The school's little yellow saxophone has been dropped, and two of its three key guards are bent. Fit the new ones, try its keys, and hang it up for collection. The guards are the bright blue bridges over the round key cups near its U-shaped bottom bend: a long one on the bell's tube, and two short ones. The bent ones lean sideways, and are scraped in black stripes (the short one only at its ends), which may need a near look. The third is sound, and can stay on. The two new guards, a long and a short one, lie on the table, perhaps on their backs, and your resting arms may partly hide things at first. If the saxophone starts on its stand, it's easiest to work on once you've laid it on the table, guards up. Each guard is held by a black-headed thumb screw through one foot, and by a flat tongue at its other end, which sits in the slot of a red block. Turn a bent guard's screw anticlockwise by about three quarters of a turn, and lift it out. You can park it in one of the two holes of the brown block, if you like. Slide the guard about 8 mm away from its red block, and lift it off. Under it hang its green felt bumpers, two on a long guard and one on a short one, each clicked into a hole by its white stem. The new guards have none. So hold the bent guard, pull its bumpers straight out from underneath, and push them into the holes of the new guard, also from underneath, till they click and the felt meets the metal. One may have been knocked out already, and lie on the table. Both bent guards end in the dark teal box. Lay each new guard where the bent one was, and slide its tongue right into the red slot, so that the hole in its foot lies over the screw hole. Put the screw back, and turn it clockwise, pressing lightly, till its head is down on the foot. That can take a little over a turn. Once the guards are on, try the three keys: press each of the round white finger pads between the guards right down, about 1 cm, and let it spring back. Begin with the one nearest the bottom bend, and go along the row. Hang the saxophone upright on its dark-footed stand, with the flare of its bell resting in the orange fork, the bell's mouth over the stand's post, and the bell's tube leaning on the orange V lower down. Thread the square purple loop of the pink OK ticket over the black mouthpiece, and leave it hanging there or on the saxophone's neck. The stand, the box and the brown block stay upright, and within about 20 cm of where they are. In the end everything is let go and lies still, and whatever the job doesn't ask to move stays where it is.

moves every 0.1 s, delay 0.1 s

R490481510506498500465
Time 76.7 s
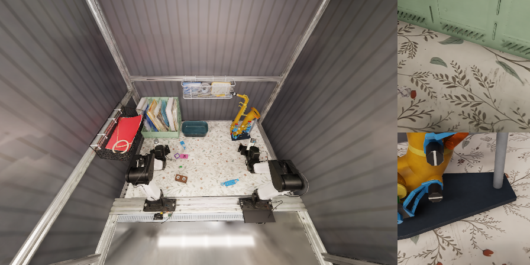C551 R595701382517535592598507479089 L418710382463545581591501540089

R480463521511495500465
R471444528516493500482
R470430532520494500500
R470426526521495501500
R471427522521495501500
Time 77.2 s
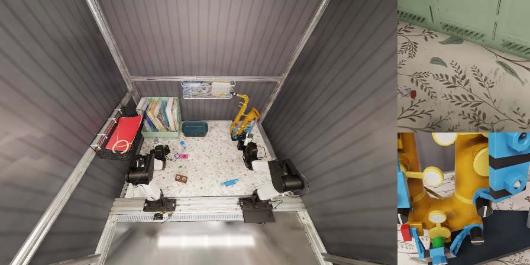C551 R586688389509523597599510488054 L418710382463545581591501540089

R472426516521496501500
R473422514522496502500
R482439508517498502500
R493457504512500501500
R501475501507501500500
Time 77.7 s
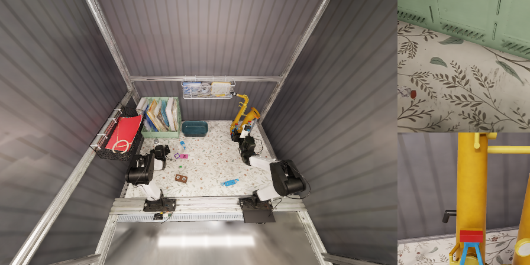C551 R575668396501504600599513499054 L418710382463545581591501540089

R502482500505502500500
R502482500505501500500
R502482500505501500500
R501483500505501500500
R501486501504501500500
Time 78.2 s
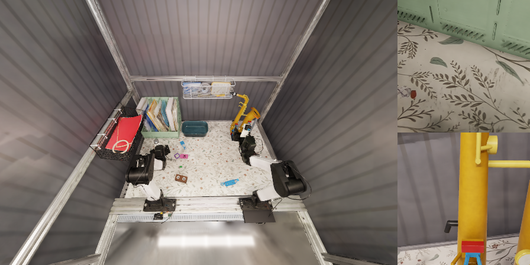C551 R575665396502501600599513498054 L418710382463545581591501540089

R501492501
R500497500
hold
hold
hold
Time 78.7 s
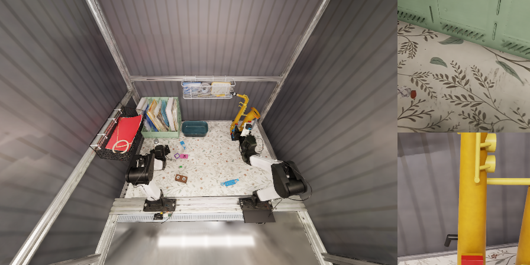C551 R575662396502498600599513498054 L418710382463545581591501540089

R502501510
R505502521501501500500
R506504531
R506512535
R506515535498500499500
R504513534
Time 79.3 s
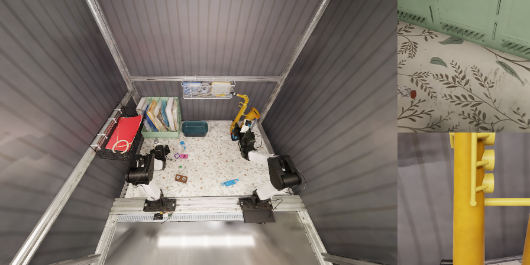C551 R577661405505495600599514496054 L418710382463545581591501540089

R503511531
R502510529
R501511526
R500513526497499499500
R500516524496499499500
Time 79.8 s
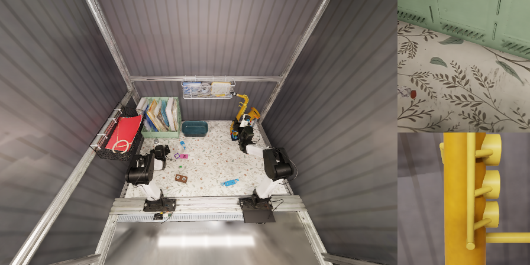C551 R578659416505492600599514496054 L418710382463545581591501540089

R501518521495499499500
R502520518494499499500
R502521513494499499500
R501522512494499499500
R500523512494498499500
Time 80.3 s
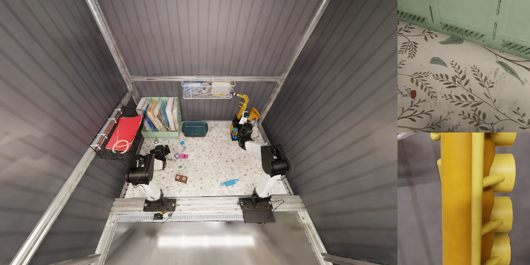C551 R578658422506491599599514496054 L418710382463545581591501540089

R500522514494498499500
R501521515494499499500
R501522515493499499500
R501522511493499499500
R501522508493498499500
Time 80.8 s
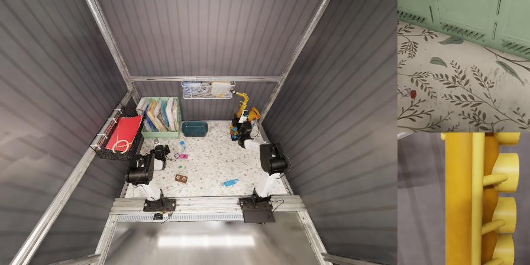C551 R578658425506491599599514496054 L418710382463545581591501540089

R501523506494498499500
R501523506494498499500
R501522506494499499500
R501523506494499499500
R501521506494499499500
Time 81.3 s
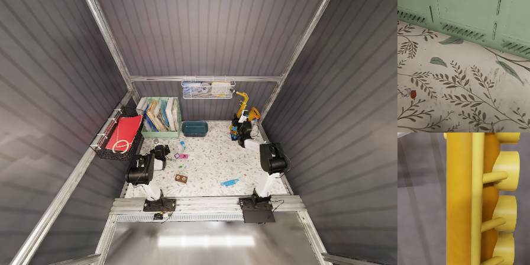C551 R578659425505492600599514496054 L418710382463545581591501540089

R501516504495499499500
R500504501
R498496499
R499494499
R499495499
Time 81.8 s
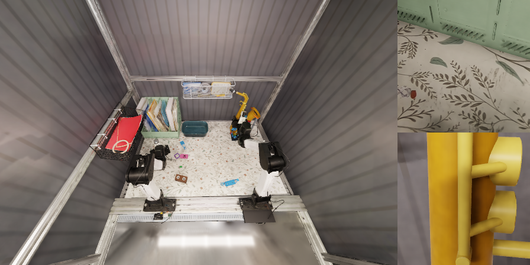C551 R579665427504498600599512496054 L418710382463545581591501540089

R499495499
R499495499
R500495499
R501495499
R501495499
R500495499
R500495499
R501495499
R501496499
R500496499
R500496499
R501496499
R501496500
R500498500
R500499500501500500460
R500500500501500500460
R500501500500500500465
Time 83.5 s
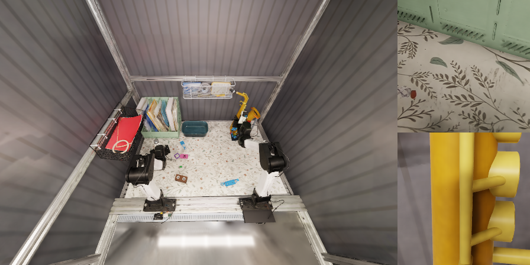C551 R579663427504497600599512496033 L418710382463545581591501540089

R499501500500500500471
R500501500500500500471
R500501500500500500471
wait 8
R498496500
R497493500
R497488500
R496484500
R494481500
R492477499
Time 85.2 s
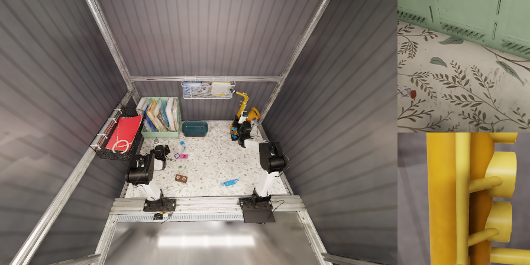C551 R579663427505498600599512495031 L418710382463545581591501540089

R490474499
R489471498502499499490
R487468498503499498490
R485465497503498498490
R485465497504498498490
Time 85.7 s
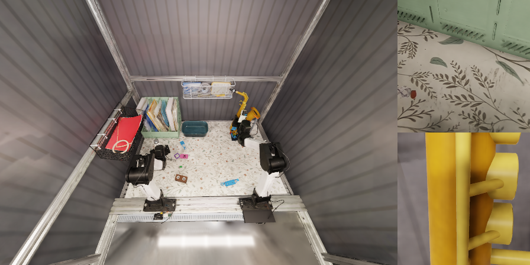C551 R579663427507502600599512492031 L418710382463545581591501540089

R486466497505497498490
R487466497506497498490
R487466497507496498490
R487466497507496498490
R487466496507496498490
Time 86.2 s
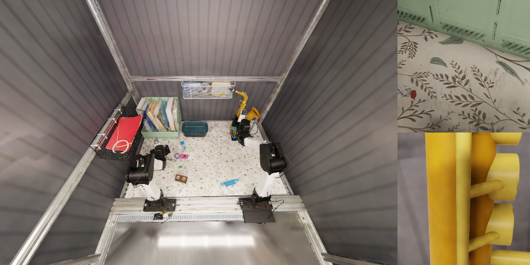C551 R578663427508504600599512491031 L418710382463545581591501540089

R488467497507497498490
R492470498508497500490
R497474500508499501490
R507481500507501502490
R510487501505503502490
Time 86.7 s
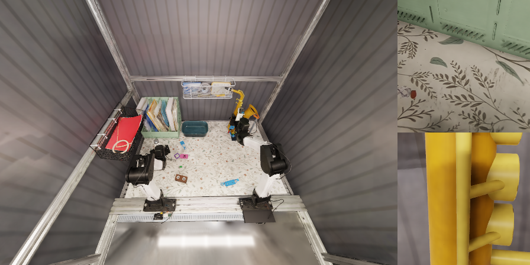C551 R572658426502502600600509498031 L418710382463545581591501540089

R510490500504503502490
R508492500504503502490
R507493500503502501490
R505495500
R502499500
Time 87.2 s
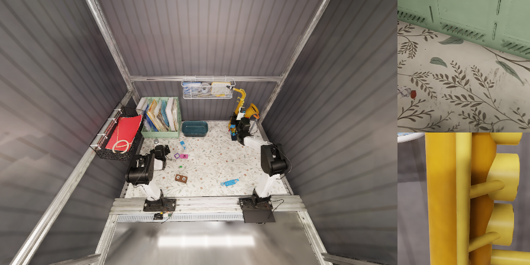C551 R573655427503498600600510497031 L418710382463545581591501540089

hold
R499502500
R499502500
R499502500
R496499499
R492495499499500499490
R490492498
R489490497498501498490
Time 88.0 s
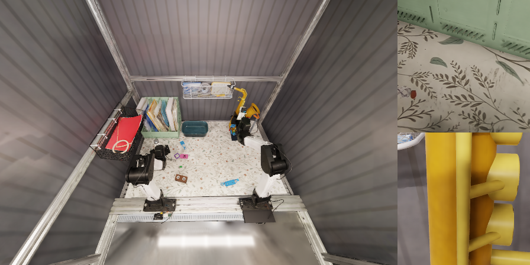C551 R574654427505497600599510496031 L418710382463545581591501540089

R485491495497500497490
R485494495496500496490
R486499494495500495490
R487503493495501495490
R488507491495501495490
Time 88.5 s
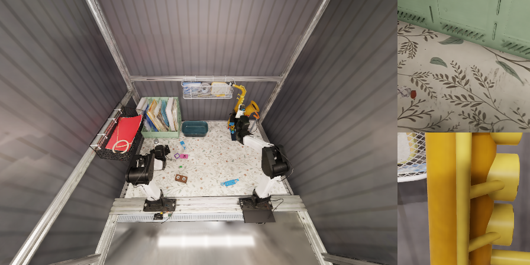C551 R570647425505495600599510495031 L418710382463545581591501540089

R488507489495500495490
R489509486495500495490
R490512483494500495490
R490518479493500495490
R489523477492500494490
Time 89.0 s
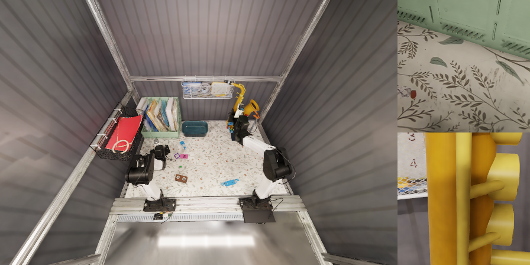C551 R566641420506492600599509495031 L418710382463545581591501540089

R489527473491500495490
R489526470491500495490
R490525464492500496490
R491523460492500496490
R493523457492500497490
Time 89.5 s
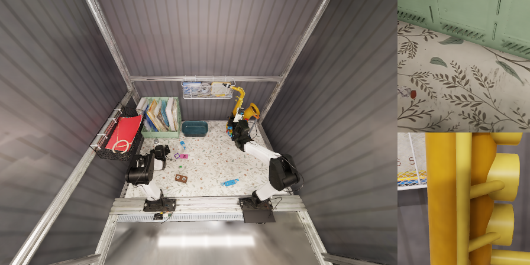C551 R563640407506493600600509495031 L418710382463545581591501540089

R495523458492500497490
R491533474485498500490
R486544491478495502490
R481555503472493504490
R477561507467491505490
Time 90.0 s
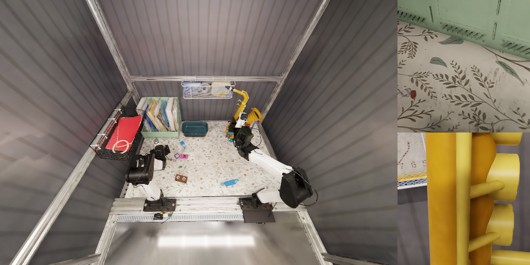C551 R561638394505496600599514496031 L418710382463545581591501540089

R476559504467491507490
R476560501466492508490
R478564496464493508490
R481568492462495508490
R484569487462497508490
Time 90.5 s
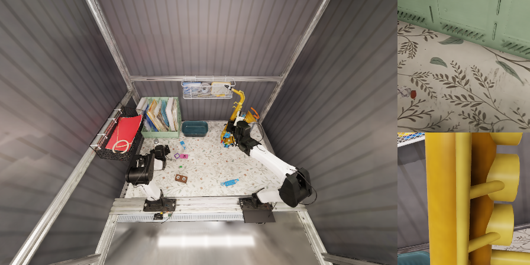C551 R556645395495522598596528499031 L418710382463545581591501540089

R487567483462498508490
R490564478462500507490
R492561474462501507490
R495558470461503506490
R497557466461505505490
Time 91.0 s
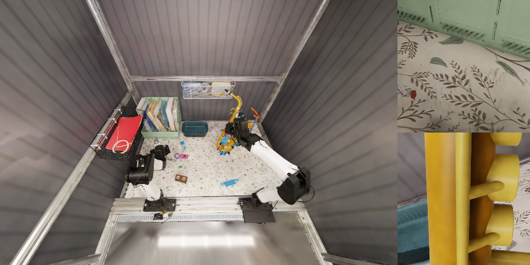C551 R552653390488548587591541490031 L418710382463545581591501540089

R499557462460506505490
R501557458460507504490
R500558457459508503490
R500558457459509502490
R497560459458510501490
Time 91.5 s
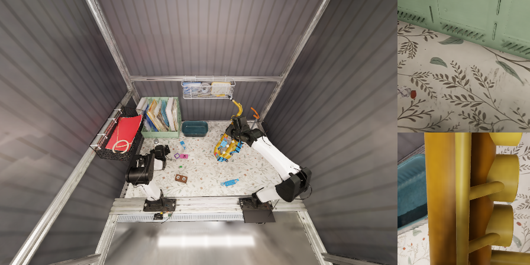C551 R551657381485569571583548471031 L418710382463545581591501540089

R496561459458511500490
R493564461458513499490
R492566462458514498490
R489570463458515496490
R488572464458516495490
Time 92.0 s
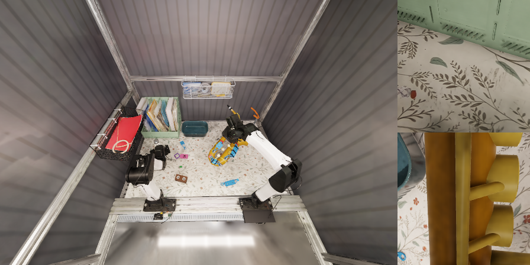C551 R545666376484585550574544449031 L418710382463545581591501540089

R489572462458517493490
R491571460458517492490
R495568457460517490490
R500564456463515489490
R505559454465513488490
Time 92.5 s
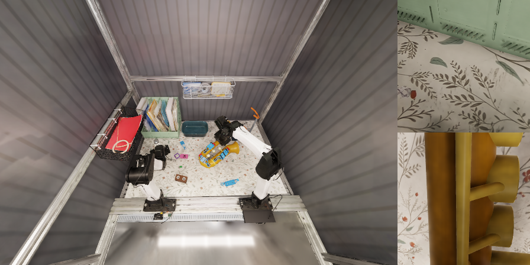C551 R536682375487595528562530427031 L418710382463545581591501540089

R510548455469509488490
R514544457473506488490
R517542459475504489490
R517543459476502489490
R518546459476501488490
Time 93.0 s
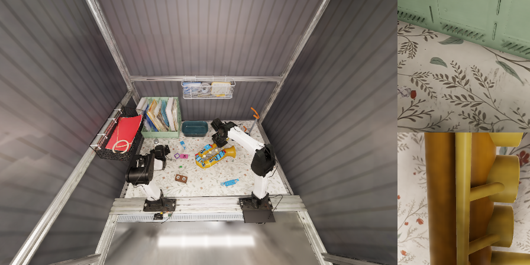C551 R533688375489597522555524420031 L418710382463545581591501540089

R519549457475501487490
R519549457475501487490
R519549457475501487490
R519550457475501487490
R520547456475501487490
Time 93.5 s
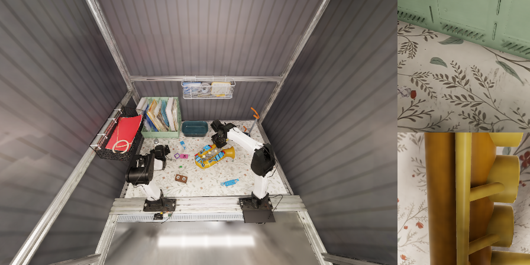C551 R532691375488597522554525420031 L418710382463545581591501540089

R520544456475500487490
R520541455475500487490
R520540456475500487490
R520540455475500487490
R521540455475500487490
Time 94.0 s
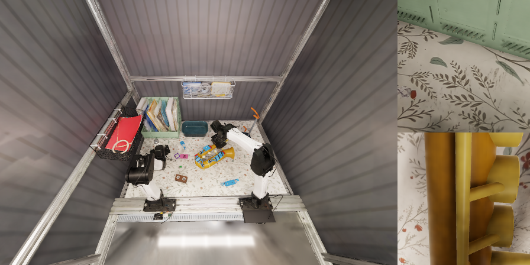C551 R532693375489597522554524419031 L418710382463545581591501540089

R521536456476500488490
R519524461480500489490
R517509469485500492490
R515501475489500494490
R514499479491500494490
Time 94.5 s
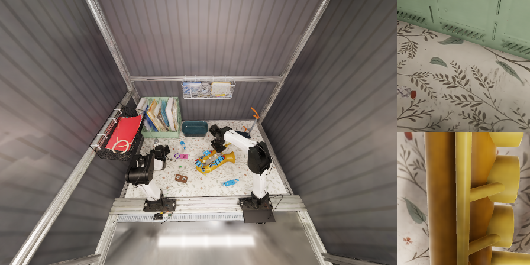C551 R534703369494600508555510417031 L418710382463545581591501540089

R512499482492500495490
R511499486494500495490
R509498489495500497490
R506498493497500498490
R504498496
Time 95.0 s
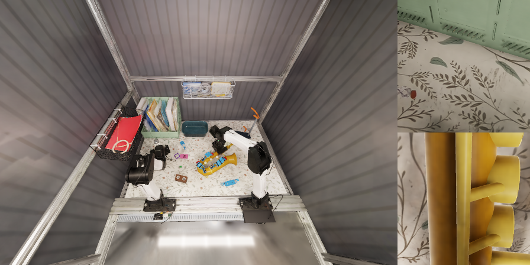C551 R536703365498600502555502417031 L418710382463545581591501540089

R502498499
R501498500
R500498501
R500498501
R500501501
R500504501
R500507501502500501490
R499509501502500502490
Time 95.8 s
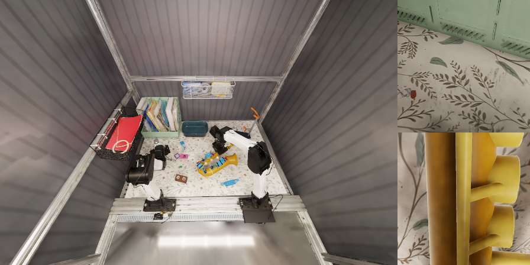C551 R537704364499600500555500417031 L418710382463545581591501540089

R499509503503500503490
R498506505504500503490
R497505506505500504490
R497504506505500504490
R497502506505500504490
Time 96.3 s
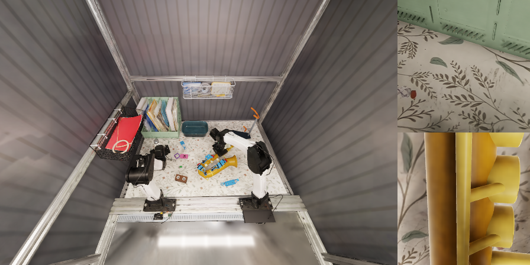C551 R537709363499600500555500417031 L418710382463545581591501540089

R497502506504500504490
R497503506504500504490
R497504506504500504490
R497504505504500503490
R497503506504500503490
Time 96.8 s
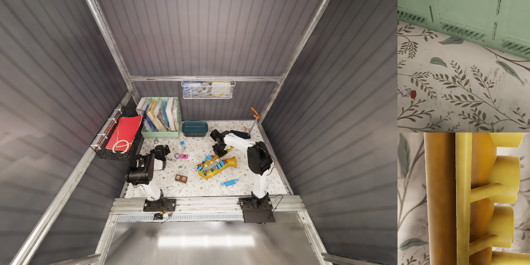C551 R537711363497600502555503416031 L418710382463545581591501540089

R497505506504500503490
R497507506503500502490
R497509506503500502490
R497511506502500502490
R497513506
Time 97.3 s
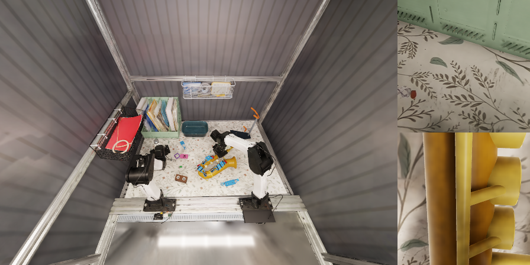C551 R537712363496600503555504416031 L418710382463545581591501540089

R497515505
R498517505
R498520505
R498522505
R500500500500500500490
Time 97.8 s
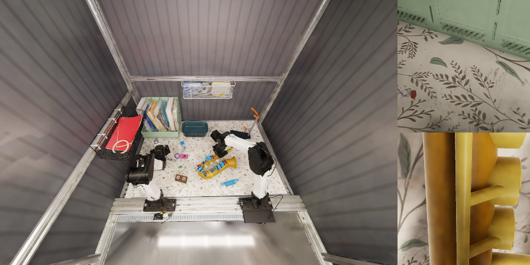C551 R537712363496600503555505416031 L418710382463545581591501540089

hold
hold
hold
R499501501500500500520 L514497506497504500460
R499501502500500500520 L528493511494508500460
R499501501500500500519 L539490516492512500460
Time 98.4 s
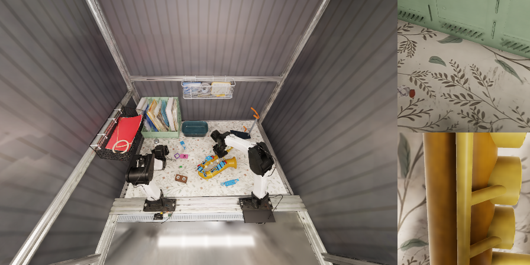C551 R537712362495600503555505416040 L419710382465546581592502539061

R500502504 L543485514491513500479
R501503503 L543486509489513501488
R501503503 L543489504487514501500
R501493503 L543489498486514502500
R502483502 L542488493486514502500
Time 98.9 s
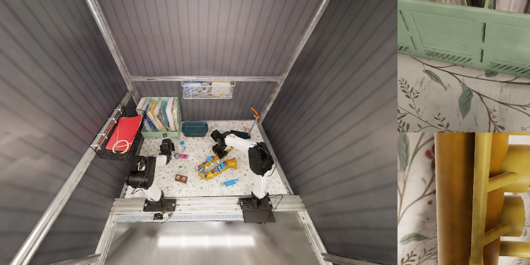C551 R537711362494600502555505416050 L436704389479553582597504523030

R503474501 L542487490486514502500
R507470501 L541485487486514503500
R511468500500502499500 L540483484486513503500
R513469501500503498500 L539482480486513503500
R523474508499506498500 L536482476487513503500
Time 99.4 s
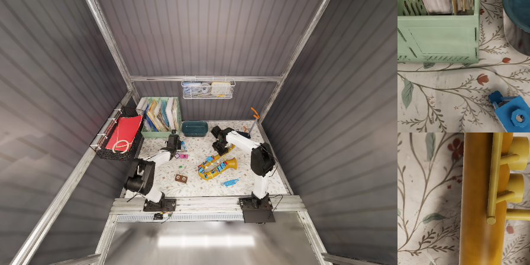C551 R537701364493600505554508416050 L453697388492563577600508504030

R531480515498509498500 L534483474487513504500
R538484521498512498500 L533483472487513504500
R529492513497509498500 L523488478489510504500
R526495512496508498500 L522489478490510503500
R527498514495509498500 L523491477489510504500
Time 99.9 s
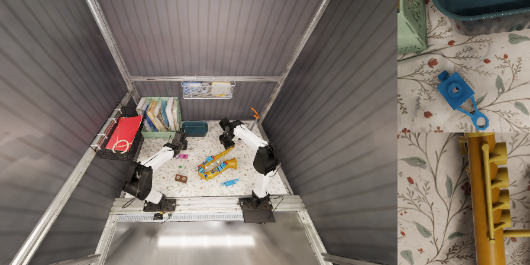C551 R548691372493599508542510410050 L467690381501572570599511488030

R531497521495511498500 L531488476488512503500
R526502516495509498500 L525488481491510502500
R515508505494505498500 L526493480490511503500
R504512495494501498500 L528500476487512505500
R499512495495499499500 L531501476486513505500
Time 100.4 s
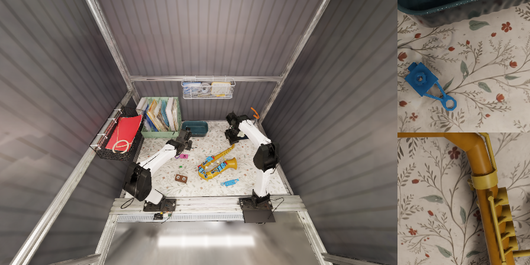C551 R557687379494599508532510406050 L477685376507577563596512474030

R498511496496499499500 L535502475485513505500
R498511497496499499500 L534505473484513506500
R498511497496499499500 L531506473485512506500
R498509497497500499500 L531506470485513506500
R499504498 L529507468484513507500
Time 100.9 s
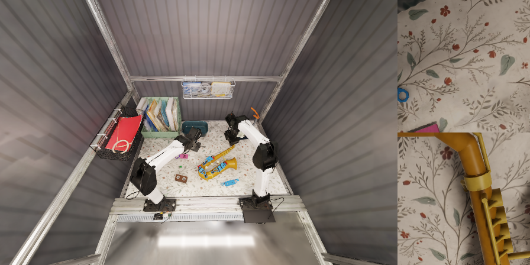C551 R557690379495600505532507406050 L493683369514585551589511457030

L527506469485512507500
L527506466485513507500
L526506462484513508500
L523505463485512508500
L523505461485512509500
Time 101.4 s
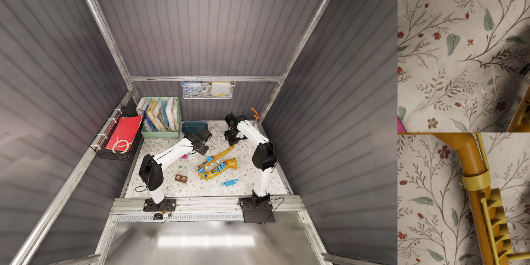C551 R557690378495600504532506406050 L506683360516592536581509442030

L520505458484513510500
L518505459485512510500
L516505456485512510500
L513505454485512511500
L510504456485511511500
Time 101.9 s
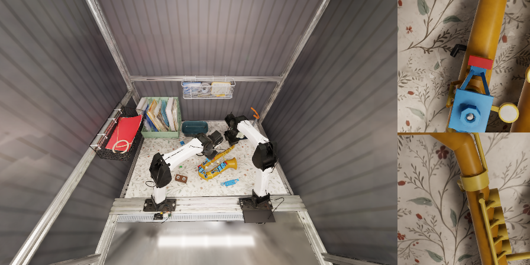C551 R557690378495600504532505405050 L518682348515596522570505429030

L504504466488508510500
L499505469489507510500
L496504472490506510500
L498503472491506509500
L498503474492506508500
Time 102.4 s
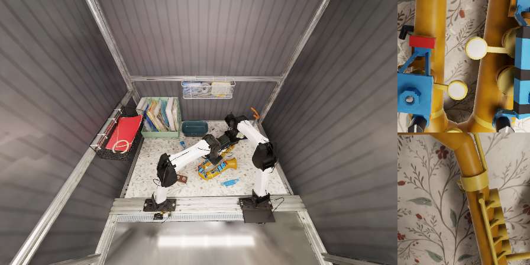C551 R557690378495600504532505405050 L524682338511599512562503422030

L496504477492505508500
L495504480493504507500
L496504482493504507500
L496503482493504507500
L497503482494504507500
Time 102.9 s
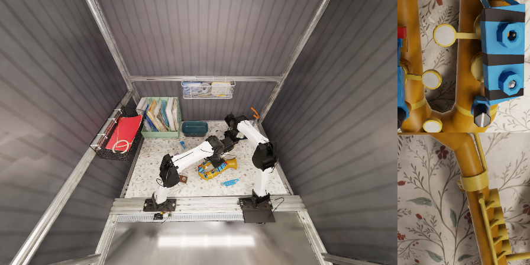C551 R557690378495600504532505405050 L525682333508599507558501419030

L496503483494503507500
L493504486495503506500
L493504489495502506500
L492504491496501505500
L492504491496501505500
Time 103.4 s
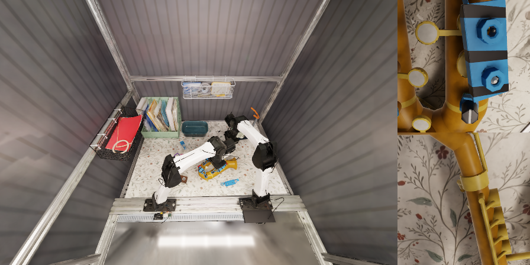C551 R557690378495600504532505405050 L527682331507600505556501417030

L492504491496501505500
L493504492496501505500
L495503494497501504500
L498502496
L499499499
